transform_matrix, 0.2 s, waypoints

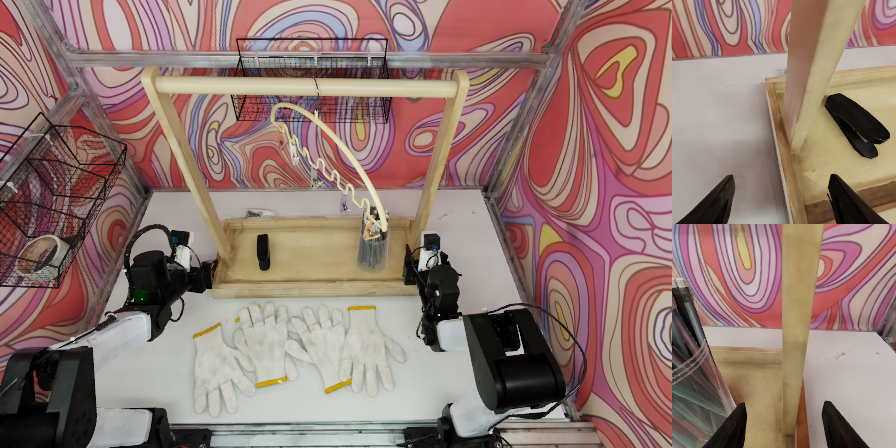R 407 -270 136, 99 4 -14, 5 -100 2, 56. L 388 274 115, 86 -20 -47, -19 -98 6, 68. Camera -133 -62 884, 64 0 -77, -1 -100 0
right matrix: 0.135 0.047 0.990 0.407 0.027 -0.999 0.043 -0.270 0.990 0.021 -0.136 0.136; gripper: 0.056
left matrix: 0.471 -0.193 0.861 0.388 -0.042 -0.980 -0.197 0.274 0.881 0.056 -0.469 0.115; gripper: 0.068

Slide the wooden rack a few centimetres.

right matrix: 0.079 -0.006 0.997 0.433 0.003 -1.000 -0.006 -0.271 0.997 0.004 -0.079 0.122
left matrix: 0.347 -0.346 0.872 0.402 -0.106 -0.938 -0.330 0.291 0.932 0.022 -0.362 0.116; gripper: 0.070
